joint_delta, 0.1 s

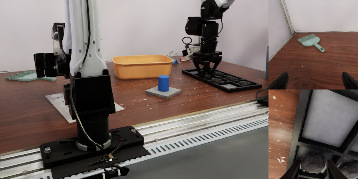R joints 13 102 63 -50 1 -2, 294 -234 17, -1 -1 -100, 24 -97 0, 45. L joints -3 91 9 71 -11 2, 352 319 99, 97 15 -18, 14 -99 -6, 93. Camera -429 419 266, 86 -41 -32, -43 -90 0

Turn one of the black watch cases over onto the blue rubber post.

R500514502498501499493
